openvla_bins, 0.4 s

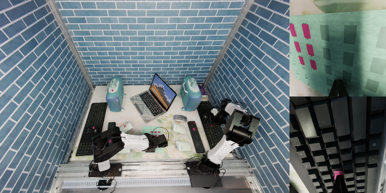R 526 216 916, 1 64 77, 99 12 -11, 0. L 37 331 857, 3 25 97, 1 97 -25, 0. Camera 884, 0 -64 -77

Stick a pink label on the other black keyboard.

127 135 132 128 128 128 0 128 128 128 128 128 128 0
